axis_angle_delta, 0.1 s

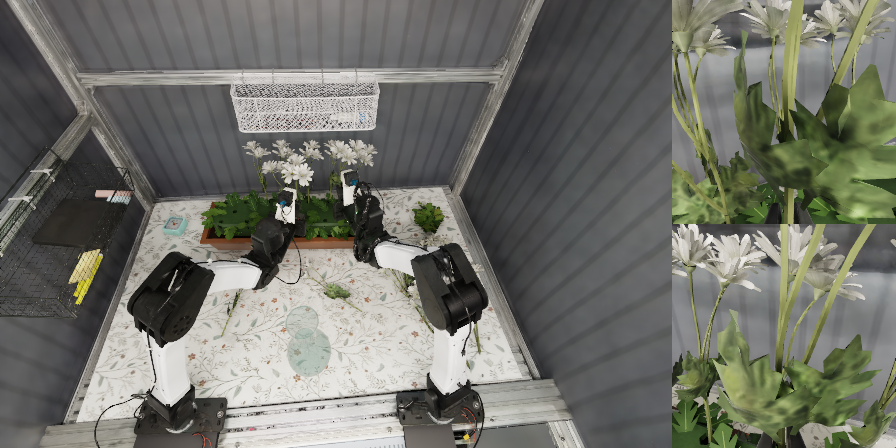R 530 -82 231, 94 34 -5, 34 -94 0, 4. L 493 41 215, 95 -30 2, -30 -95 -5, 5. Camera -123 -39 880, 63 -3 -78, -3 -100 2

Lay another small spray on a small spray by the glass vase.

right position: -3.8 -1.3 -0.9; rotation: -0.47 0.84 0.28 8.6; gripper: 0.3
left position: -4.1 1.0 -0.4; rotation: 0.07 0.96 -0.27 8.2; gripper: 0.2
